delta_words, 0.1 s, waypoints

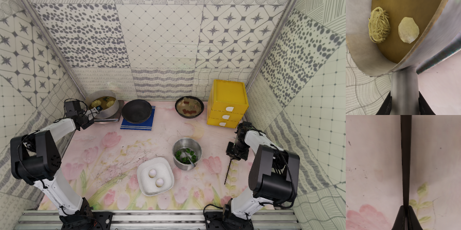R 331 768 327, 0 100 2, 89 1 -45, 6. L -517 703 545, -29 70 65, 56 68 -48, 30. Camera 800, 1 78 63, 100 -1 0

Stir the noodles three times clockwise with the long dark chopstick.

R left 3 up 57 near 11 tipaway 11 tipright 4 close 6 L left 7 up 32 away 15 tipaway 7 ccw 2 tipleft 1 close 30
